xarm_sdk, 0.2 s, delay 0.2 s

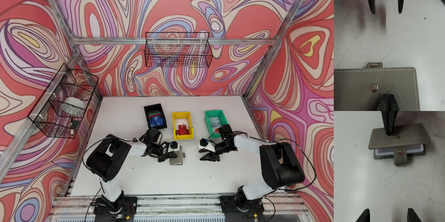R 228 -136 57, -4 76 -64, 99 -5 -12, 43. L 233 13 38, -8 -83 -55, -100 6 5, 0. Camera -130 61 878, 64 -1 -77, -1 -100 0
right.set_servo_cartesian([228.1, -135.6, 56.7, -169.8, -49.1, 79.5])
right.set_gripper_position(398)
left.set_servo_cartesian([232.8, 12.5, 38.3, 174.5, -56.4, -88.7])
left.set_gripper_position(0)

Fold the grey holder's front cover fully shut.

right.set_servo_cartesian([242.1, -129.4, 81.6, -177.4, -54.2, 86.2])
right.set_gripper_position(406)
left.set_servo_cartesian([246.9, 13.0, 31.1, 178.4, -54.2, -89.9])
left.set_gripper_position(4)
